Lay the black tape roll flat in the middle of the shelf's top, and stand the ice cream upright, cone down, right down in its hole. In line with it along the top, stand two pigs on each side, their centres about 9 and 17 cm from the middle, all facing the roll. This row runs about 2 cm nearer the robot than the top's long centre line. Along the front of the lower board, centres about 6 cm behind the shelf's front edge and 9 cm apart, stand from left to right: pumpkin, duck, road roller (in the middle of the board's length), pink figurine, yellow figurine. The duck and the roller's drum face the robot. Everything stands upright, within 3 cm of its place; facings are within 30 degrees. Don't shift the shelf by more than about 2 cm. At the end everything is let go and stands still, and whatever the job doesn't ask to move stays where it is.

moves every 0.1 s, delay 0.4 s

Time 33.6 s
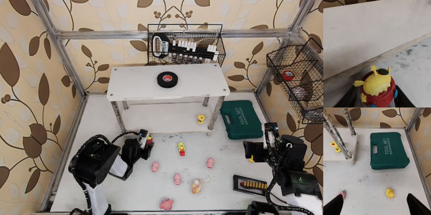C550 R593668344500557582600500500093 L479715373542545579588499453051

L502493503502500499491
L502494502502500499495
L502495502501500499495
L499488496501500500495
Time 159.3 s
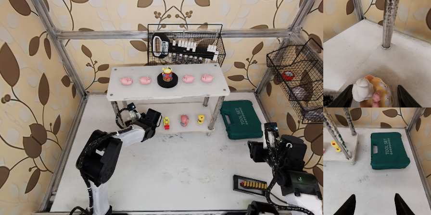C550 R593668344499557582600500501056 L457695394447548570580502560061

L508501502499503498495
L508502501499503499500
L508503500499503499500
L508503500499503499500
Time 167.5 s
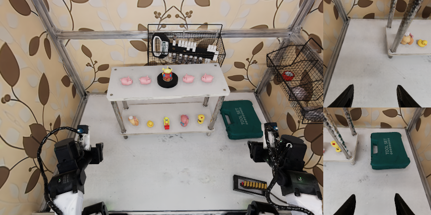C550 R593668344499557582600500501056 L428669344500559581600500501062

hold
hold
hold
hold
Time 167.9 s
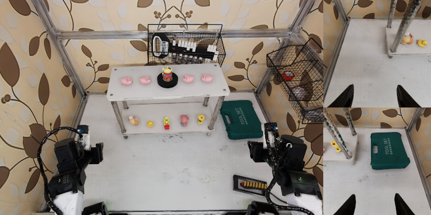C550 R593668344499557582600500501056 L428669344500559581600500501062

hold
hold
hold
hold
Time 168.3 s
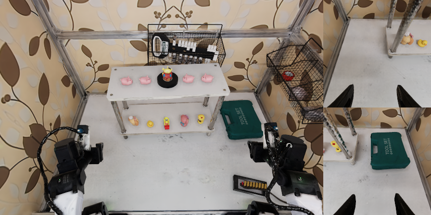C550 R593668344499557582600500501056 L428669344500559581600500501062

done
